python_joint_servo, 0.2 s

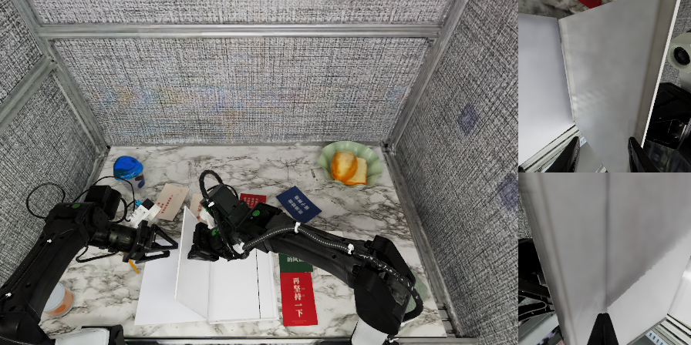R joints 55 98 80 -33 -29 62, 190 111 196, -8 73 -68, 3 -68 -73, 0. L joints 0 73 58 -72 53 -5, 203 171 199, 4 -80 -60, 4 -59 80, 44. Camera -124 -53 888, 64 0 -77, 0 -100 0
right.servo_j([0.960, 1.713, 1.402, -0.572, -0.513, 1.079])
right.gripper.move(0.000)
left.servo_j([0.009, 1.266, 1.008, -1.252, 0.926, -0.096])
left.gripper.move(0.044)

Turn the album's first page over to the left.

right.servo_j([0.968, 1.741, 1.431, -0.521, -0.493, 1.113])
left.servo_j([0.116, 1.311, 0.971, -1.334, 1.010, 0.099])
